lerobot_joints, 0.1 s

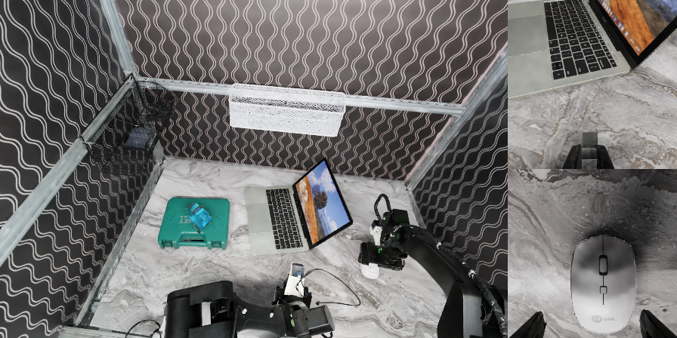R joints -2 96 64 -48 -3 0, 327 -310 55, 15 5 -99, -3 -100 -5, 73. L joints -76 111 59 -8 -57 -56, 236 -41 58, 88 -5 -48, -5 -100 0, 13. Camera -60 76 876, 67 5 -74, 11 -99 3
{"right_j1.pos": -1.7, "right_j2.pos": 96.3, "right_j3.pos": 63.9, "right_j4.pos": -48.2, "right_j5.pos": -2.7, "right_j6.pos": -0.3, "right_grip.pos": 78, "left_j1.pos": -75.9, "left_j2.pos": 111.1, "left_j3.pos": 58.6, "left_j4.pos": -7.7, "left_j5.pos": -57.1, "left_j6.pos": -56.3, "left_grip.pos": 14}

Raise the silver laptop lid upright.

{"right_j1.pos": -1.2, "right_j2.pos": 86.0, "right_j3.pos": 56.1, "right_j4.pos": -38.0, "right_j5.pos": -10.1, "right_j6.pos": 4.3, "right_grip.pos": 64, "left_j1.pos": -75.9, "left_j2.pos": 111.3, "left_j3.pos": 58.9, "left_j4.pos": -8.9, "left_j5.pos": -57.7, "left_j6.pos": -56.3, "left_grip.pos": 7}
